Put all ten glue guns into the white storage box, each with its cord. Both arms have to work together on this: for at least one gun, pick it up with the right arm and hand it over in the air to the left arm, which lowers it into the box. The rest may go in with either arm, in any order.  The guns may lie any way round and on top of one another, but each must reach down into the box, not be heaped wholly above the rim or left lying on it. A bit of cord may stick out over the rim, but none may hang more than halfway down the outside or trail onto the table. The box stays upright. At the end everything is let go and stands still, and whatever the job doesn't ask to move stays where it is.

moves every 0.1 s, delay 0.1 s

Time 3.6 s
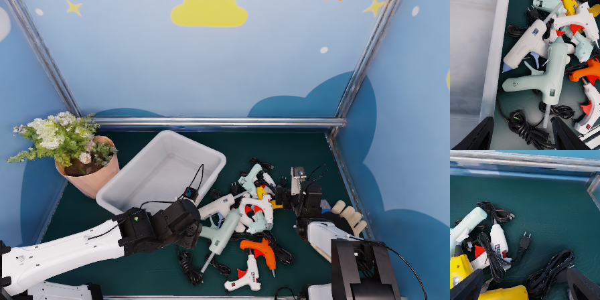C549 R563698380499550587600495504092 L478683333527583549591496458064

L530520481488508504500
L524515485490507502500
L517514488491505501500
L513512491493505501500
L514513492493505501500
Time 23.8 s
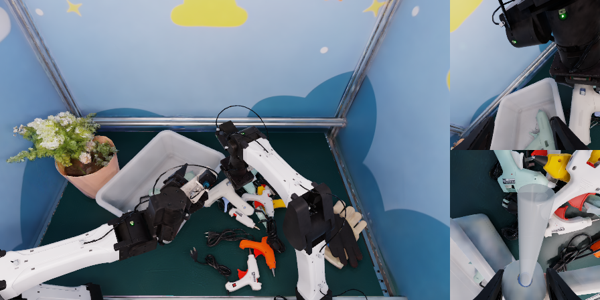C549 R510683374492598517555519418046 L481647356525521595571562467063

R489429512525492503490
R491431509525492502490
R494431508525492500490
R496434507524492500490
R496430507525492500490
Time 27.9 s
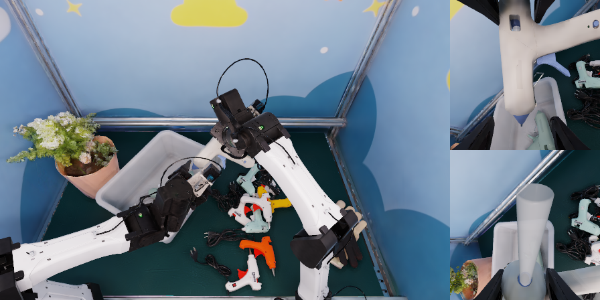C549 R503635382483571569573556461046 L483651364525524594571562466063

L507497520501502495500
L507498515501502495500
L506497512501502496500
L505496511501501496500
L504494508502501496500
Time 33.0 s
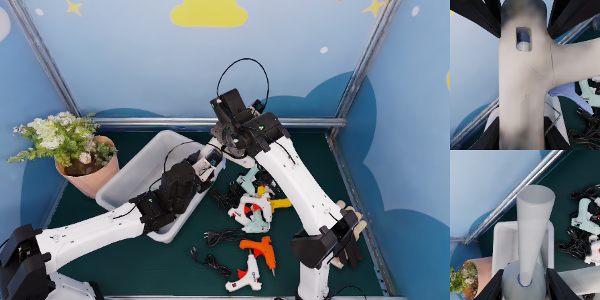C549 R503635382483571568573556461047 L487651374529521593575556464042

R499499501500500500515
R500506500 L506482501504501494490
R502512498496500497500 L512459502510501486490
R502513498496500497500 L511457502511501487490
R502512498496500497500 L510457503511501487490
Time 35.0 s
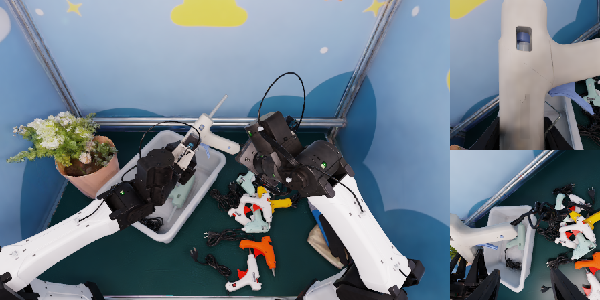C549 R520625350477570568580553472056 L472638372523527593582547466042

R514506473499493496500 L468512493486497503490
R513515472497493494500 L464514492485497502490
R516522468495492492500 L458515492483496502490
R511514476497493495500 L468515493485497502490
R511518478497493495500 L468517491485497501490
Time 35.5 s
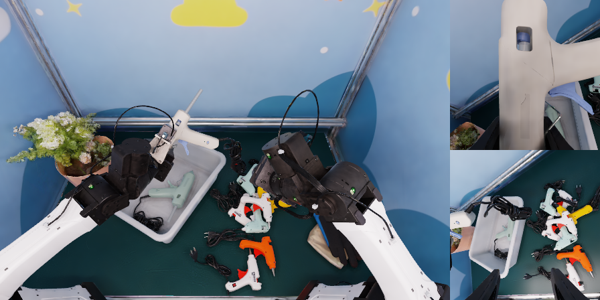C549 R527629339477573565585547477056 L457634370516535592586541469042

R510525479496493494500 L466522490484498501490
R510533477495492493500 L458526490482497501490
R506522483497493495500 L469523491485498502490
R504524487497493495500 L472526490485499501490
R502529489496493494500 L472531490484499500490
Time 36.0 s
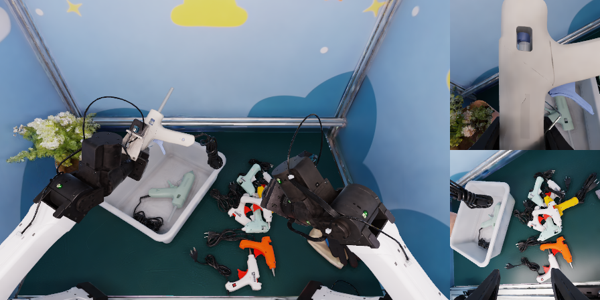C549 R533639332478577560590540481056 L443634368512544589589535471042

R502539488494492493500 L466537490482498499490
R499526492496493496500 L473535492484498500490
R498524494496493496500 L480546491483499500490
R498526495495492495500 L485557492481500499490
R500536493492492492500 L482568492479499498490
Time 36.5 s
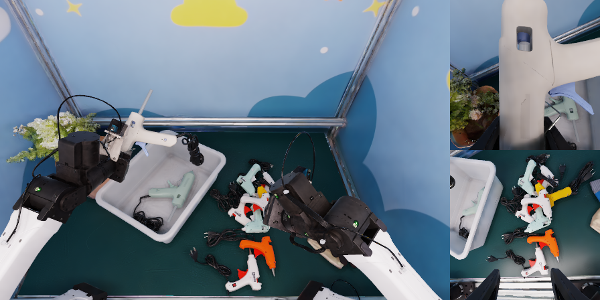C549 R535651328482583552594530485056 L432638366508549587592530474042

R501538492491492492500 L483572494478497498490
R501538492491492492500 L490572493479497497490
R502538492491492493500 L496570494481498496490
R500525495494494496500 L499554495485499497490
R500526495496494496500 L499551499487498497490
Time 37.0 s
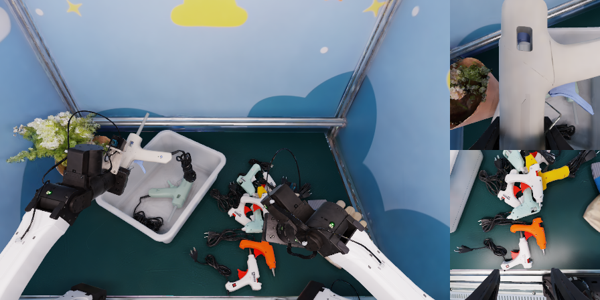C549 R536667324489591539598516491056 L426657365505564577594522475042

R500530494497493497500 L500552504488498497490
R503539492496492495500 L499563506486497496490
R501527495497494497500 L498556504486498498490
R500525496498494498500 L501554509488499499490
R499529496498493498500 L505549516492500499490
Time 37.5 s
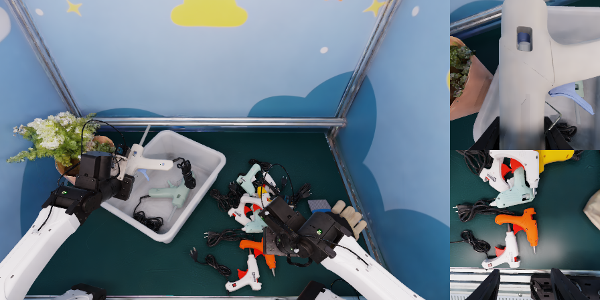C549 R539680321493594533600508498056 L426670367504569572596517478042

R502538493496492496500 L507554523493501499490
R500527495497494497500 L505548515492501500490
R499526496498494498500 L505547515493502500490
R499529495498493498500 L506546518494502500490
R502539492496492496500 L507552523494502500490
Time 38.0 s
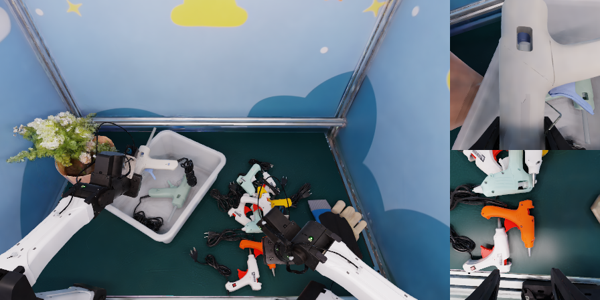C549 R541694318496596529600502505056 L428681377504569572596516479042

R500527494497493497500 L505549514492502500490
R497512498499495500500 L505551511492502501490
R494502501501497502500 L505552511493502501490
R496501500 L505556514493501501490
R497501498 L503553508492501501490
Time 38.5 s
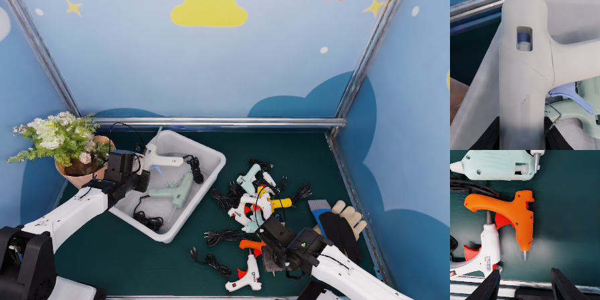C549 R541701317497596527599500510056 L431691388505568573597515480042

R498502498 L499555497490502503490
R499501498 L497557488488502504490
L496560484487503504490
L496561482486503505490
L495560479484503505490
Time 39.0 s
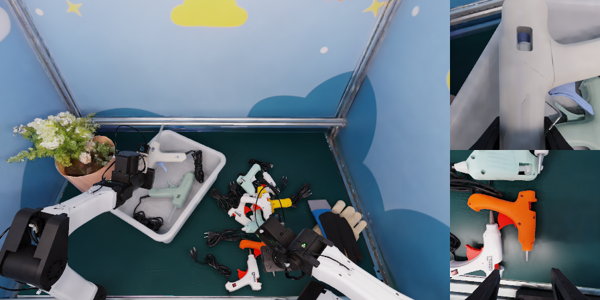C549 R540701317496596527599501511056 L432696393506563578598513482042

L495561477483503506490
L494561475482503506490
L494562474482504507490
L494563473481504507490
L494564472480504507490
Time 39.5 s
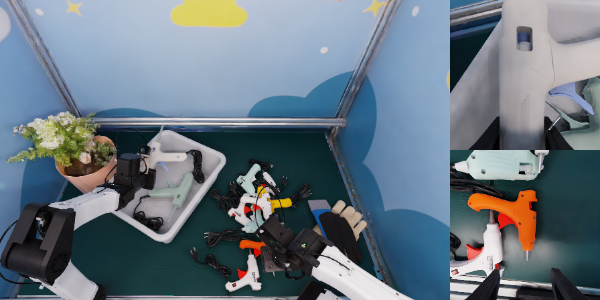C549 R540701317496596527599501511056 L432698395507561579598512483042

L493561471480504507490
L493558470480504507490
L493555470481504507490
L495551472482504507490
L495549473482504507490
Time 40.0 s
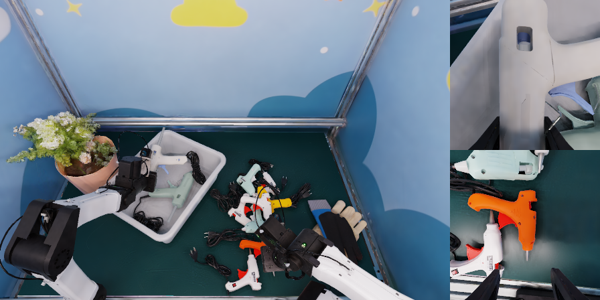C549 R540701317496596527599501511056 L432702394506562578598512482042

L494548474482504507490
L494544475483504506490
L496532479487503505490
L500515487493503502490
L500513488493501501490
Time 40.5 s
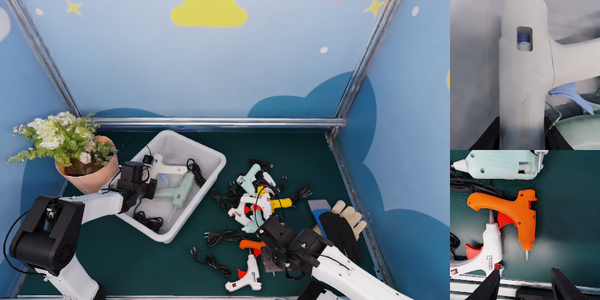C549 R541701316496596526599501511056 L431710390505570572596516479042

L499513488493501500490
L499513488493500500490
L499513489493500500490
L500512489494500500490
L500511490494500500490
R501515502 L500506495497500500490
R502530504501500501500 L500500500500500500490
R501537508 L500500500500500500516
